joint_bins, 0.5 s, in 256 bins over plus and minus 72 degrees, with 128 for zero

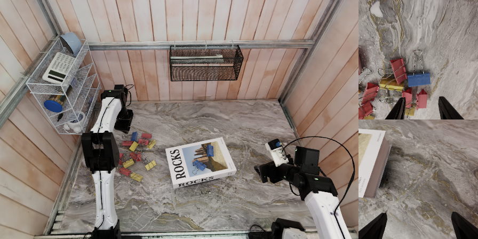R joints -12 47 38 -41 -21 -24, 248 -296 149, 65 23 -72, 33 -94 -1, 88. L joints 1 137 131 -77 0 -82, 494 307 92, 13 1 -99, 98 -14 13, 42. Camera -118 60 886, 64 -1 -77, -3 -100 -1

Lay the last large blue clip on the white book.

128 128 128 128 128 128 254 128 128 128 128 128 128 123
